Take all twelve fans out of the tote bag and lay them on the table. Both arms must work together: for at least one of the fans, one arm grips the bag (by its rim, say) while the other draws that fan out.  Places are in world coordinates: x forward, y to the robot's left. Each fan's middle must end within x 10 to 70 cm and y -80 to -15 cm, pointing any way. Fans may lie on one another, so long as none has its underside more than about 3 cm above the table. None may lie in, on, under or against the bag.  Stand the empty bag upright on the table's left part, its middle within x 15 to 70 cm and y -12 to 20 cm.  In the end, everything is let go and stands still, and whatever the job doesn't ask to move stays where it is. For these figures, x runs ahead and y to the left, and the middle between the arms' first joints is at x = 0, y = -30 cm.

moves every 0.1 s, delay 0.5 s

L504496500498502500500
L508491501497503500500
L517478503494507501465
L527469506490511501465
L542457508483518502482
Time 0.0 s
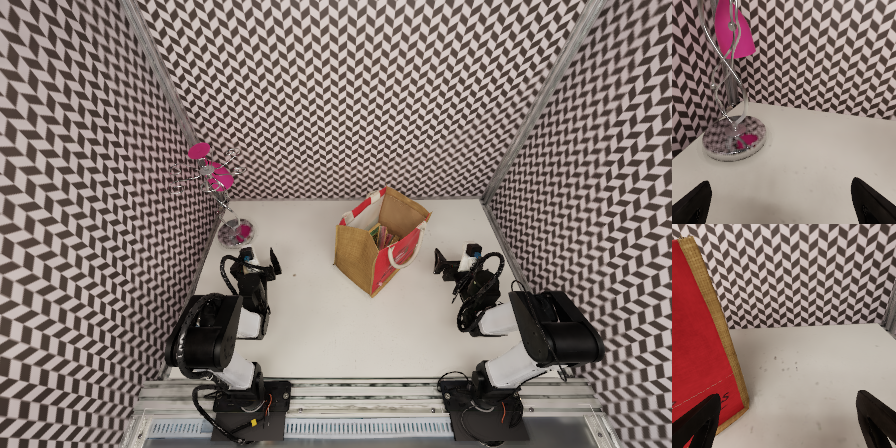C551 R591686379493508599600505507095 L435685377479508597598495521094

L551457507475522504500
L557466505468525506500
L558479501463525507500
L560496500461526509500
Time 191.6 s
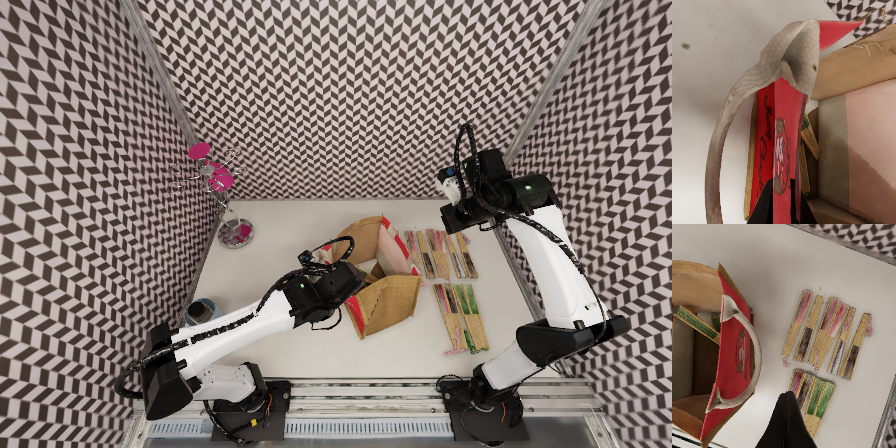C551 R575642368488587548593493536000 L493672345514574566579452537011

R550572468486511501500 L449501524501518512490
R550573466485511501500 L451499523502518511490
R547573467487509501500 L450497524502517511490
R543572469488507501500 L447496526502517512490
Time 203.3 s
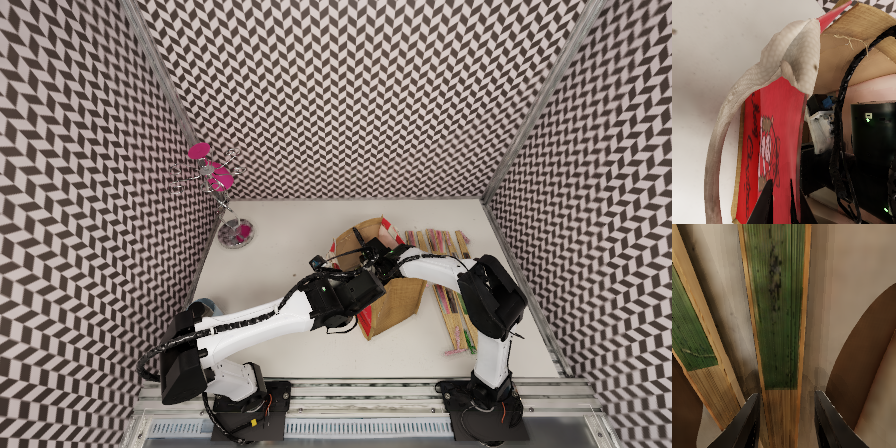C551 R534717357491599512582500557038 L506673342510571570574448542011

R500503499500501499462
R502503500499501499477
R502504500499500499477
R502504500499500499477
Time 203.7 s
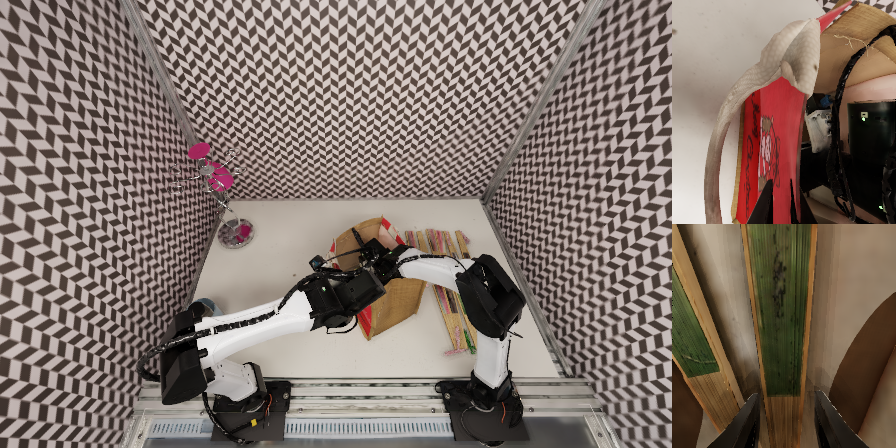C551 R534718357492599512582499558038 L506673342510571570574448542011

R502504500
R502498500
R502493500
R502477500
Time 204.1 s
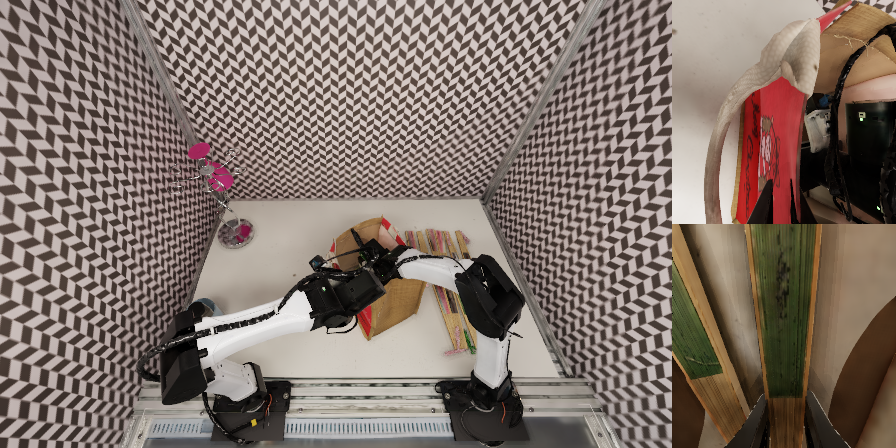C551 R533718357492599513582499558024 L506673342510571570574448542011

R502461500
R501454500
R500451501
R501460499
R501468498502500502490
R501474499503500503490
R499476501503500503490
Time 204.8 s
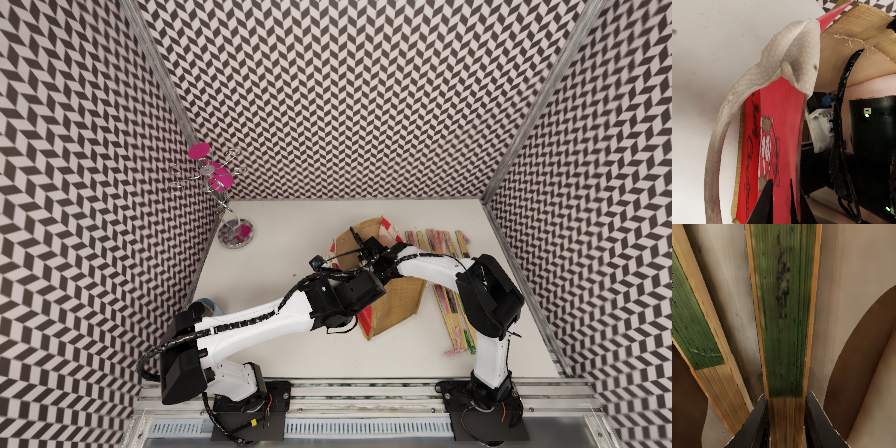C551 R534714357494599510582499557024 L506673342510571570574448542011

R497476502504500504490
R497476502504500504490
R496478503504500505490
R497484502502500503490
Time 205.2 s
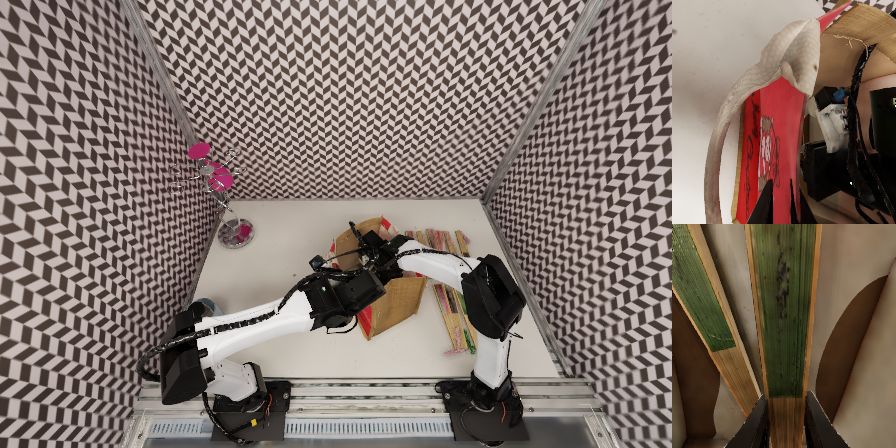C551 R534710356497600509582498557024 L506673342510571570574448542011

R499494500
R500502498
R500504498
R500504499
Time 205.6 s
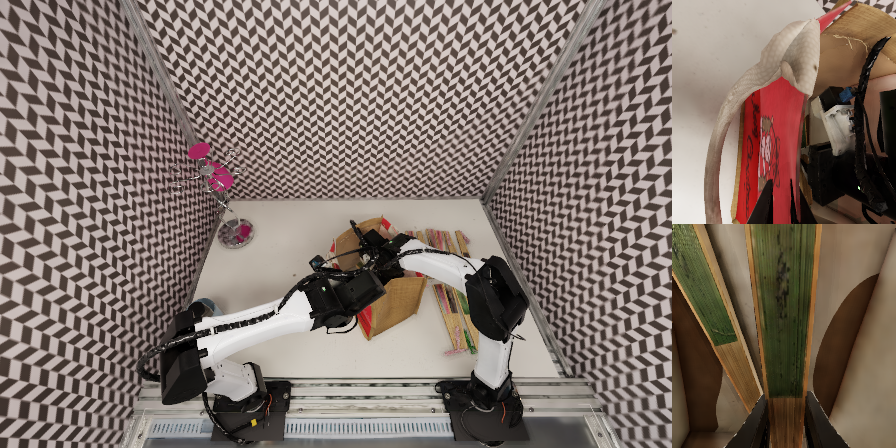C551 R534705357494599512582498557024 L506673342510571570574448542011

R500504499
R500504499
R500504499
R500504499
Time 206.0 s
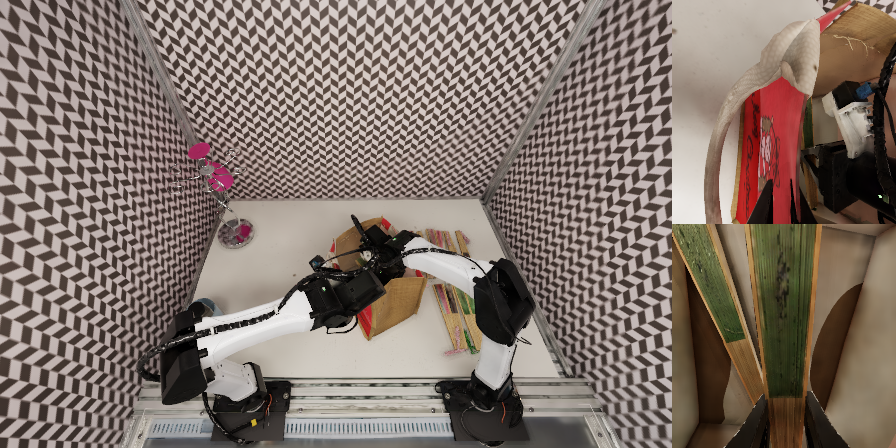C551 R534703357493599513582498557024 L506673342510571570574448542011

R500504499
R500504499
R500504499
R499498499500501501490
R498492499501502502490
R493472501504506507490
R488453502507509512490
R483430504513510518490
R479413507519508522490
R479404510520505522490
R481403515520503521490
R486404519516502516490
R493405517512501511490
R500409513508501506490
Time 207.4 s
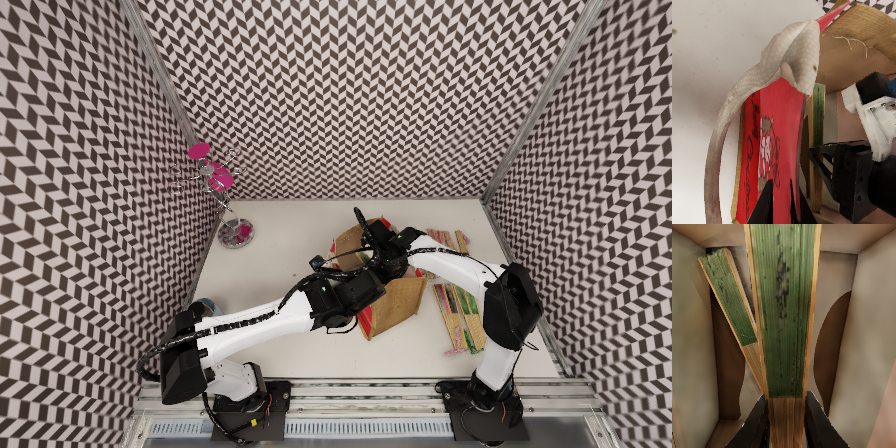C551 R531690358483596522586504550024 L506673342510571570574448542011

R507423509503500501490
R527458507499501494490
R544483507497501490490
R566504510497502485490
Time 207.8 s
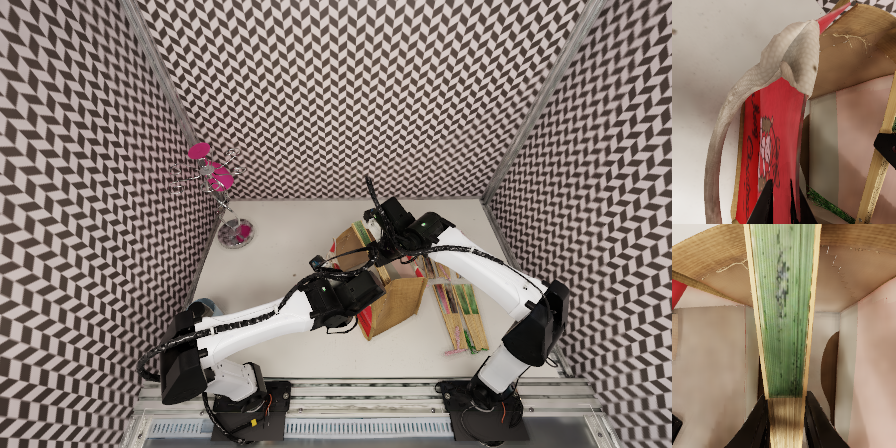C551 R524659363466586539586511550024 L506673342510571570574448542011

R573505518501502485490
R578504523505501485490
R582499524507499485490
R582497524509499487490
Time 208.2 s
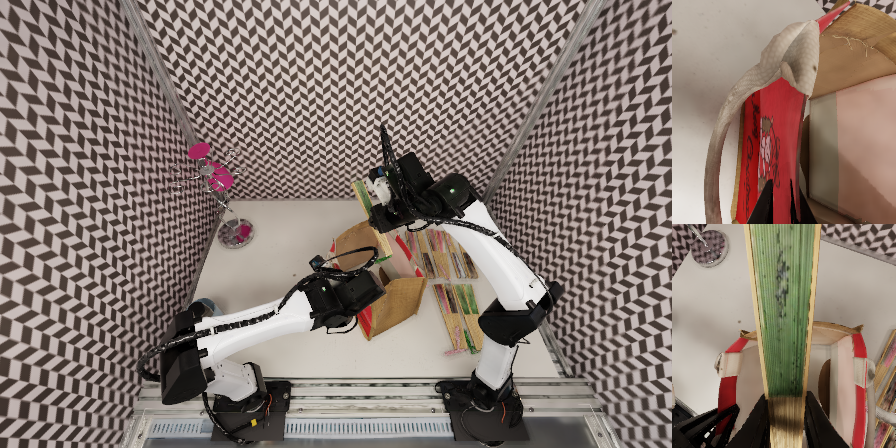C551 R528638368464582544587511549024 L506673342510571570574448542011

R581498525509500488490
R574517521504503491490
R568531522500506494490
R560542520496508498490
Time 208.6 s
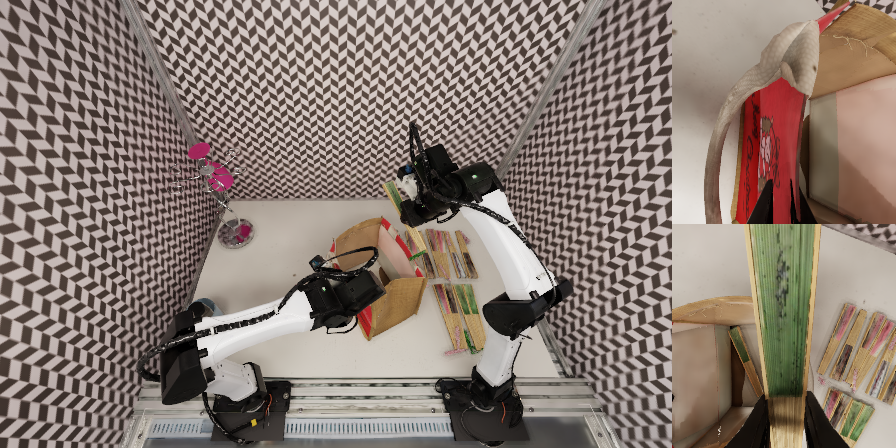C551 R553644376480589541591500542024 L506672342510571570574448542011

R556544521496509500490
R555550524495511501490
R557560525492512501490
R560565525490513501490
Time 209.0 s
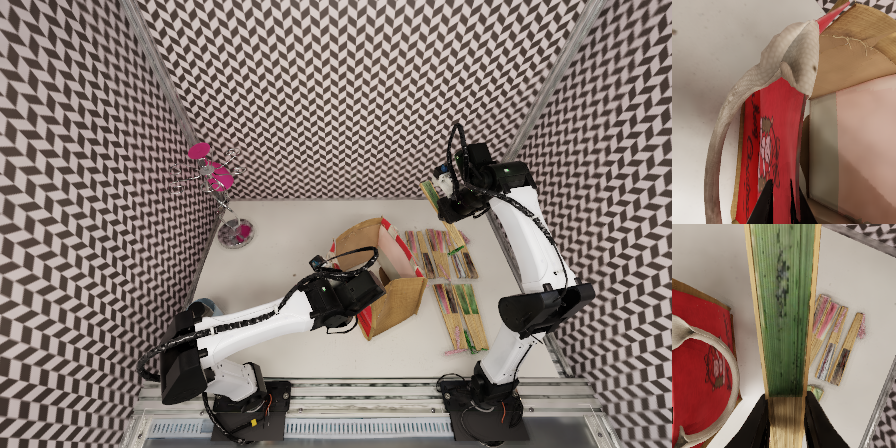C551 R581653382493592538593492535024 L506672342510571570574448542011

R562565524490514501490
R558563521491513500490
R554559520493511500490
R542552519498507499490
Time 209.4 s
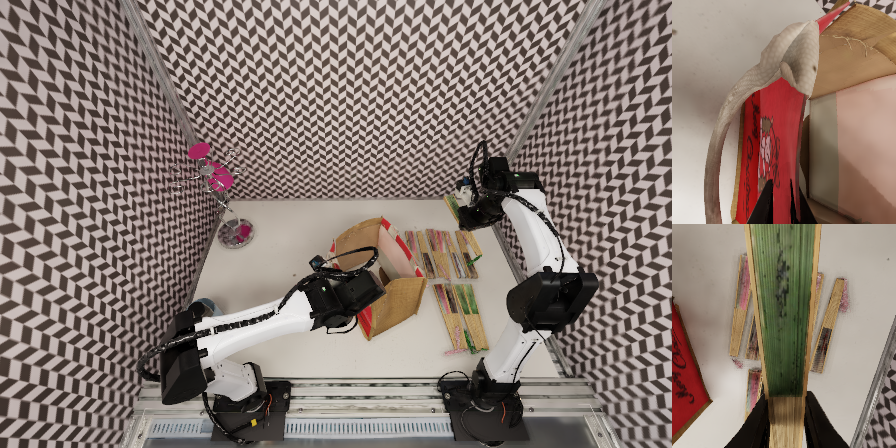C551 R601670386498596527598497521024 L506672342510571570574448542011

R533549517502503498490
R521539514504500497490
R514535511504499497490
R509528510504498497490
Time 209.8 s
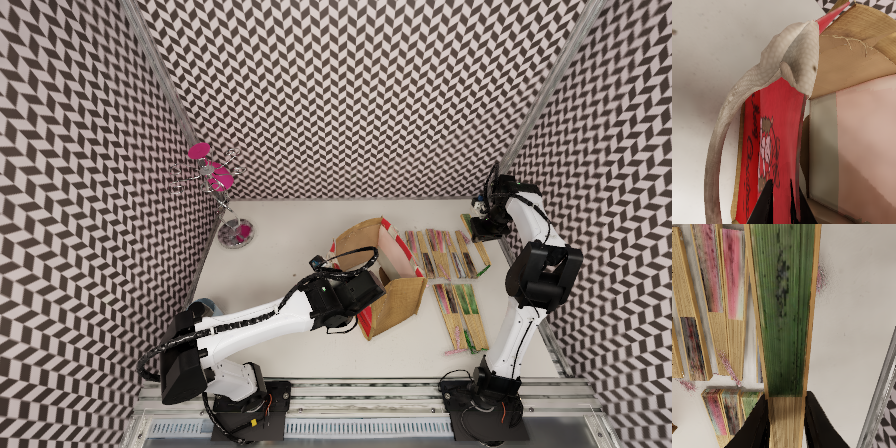C551 R620695390498599511600502504024 L506672342510571570574448542011

R507524509503498497490
R507518507503499498490
R506513506503499498490
R506509504
